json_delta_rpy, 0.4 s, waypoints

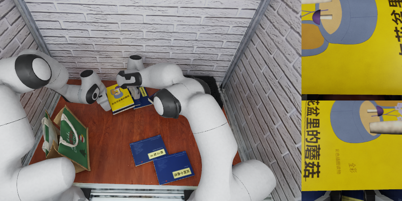R 647 76 30, -7 14 -99, 91 41 -1, 26. L 575 231 12, 9 -20 -98, -91 -42 0, 75. Camera -115 -40 891, 63 -1 -78, 1 -100 3

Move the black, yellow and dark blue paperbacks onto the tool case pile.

{"right": {"position": {"x": -1.6, "y": 0.7, "z": 1.0}, "rotation": {"roll": -0.2, "pitch": -0.4, "yaw": 0.4}, "grip": 0.34}, "left": {"position": {"x": 1.9, "y": -10.6, "z": 2.0}, "rotation": {"roll": -0.3, "pitch": 0.3, "yaw": 0.4}, "grip": 1.00}}
